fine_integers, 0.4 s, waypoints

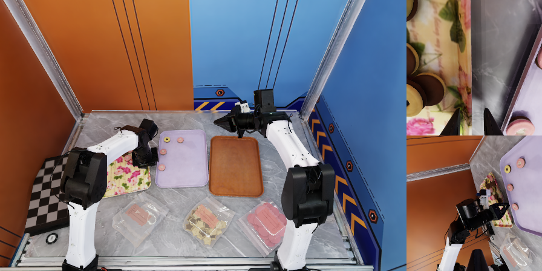R 457 -114 258, 32 87 -38, -23 -32 -92, 0. L 430 174 18, 13 0 -99, 21 -98 3, 25. Camera -128 -62 881, 64 0 -77, 0 -100 -1
45717,-11376,25850,-19138,4504,-1651,0,43020,17398,1769,31022,3393,1982,2546

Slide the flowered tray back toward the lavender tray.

45714,-11372,25855,-19133,4486,-1648,0,42533,18309,3702,31501,3517,1809,2600
